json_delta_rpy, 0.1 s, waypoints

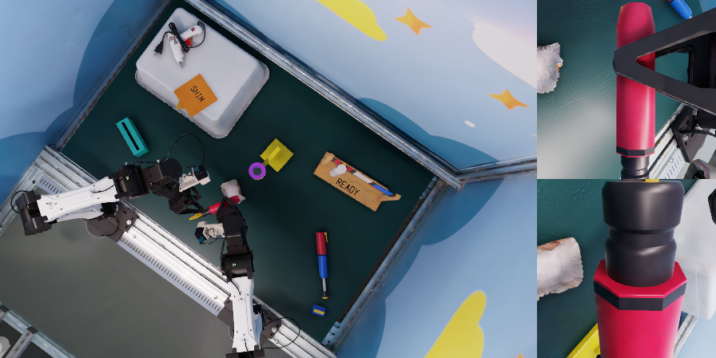R 255 -30 168, 43 61 -67, 30 60 74, 26. L 205 39 196, 8 -75 -65, -41 -62 67, 55. Camera 313 -144 1471, 6 4 -100, 58 -81 0

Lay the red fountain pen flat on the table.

{"right": {"position": {"x": 0.1, "y": -0.8, "z": 0.1}, "rotation": {"roll": -0.3, "pitch": 0.5, "yaw": 0.0}, "grip": 0.00}, "left": {"position": {"x": 1.7, "y": -8.2, "z": -2.0}, "rotation": {"roll": 0.1, "pitch": 0.0, "yaw": -0.5}, "grip": 0.59}}
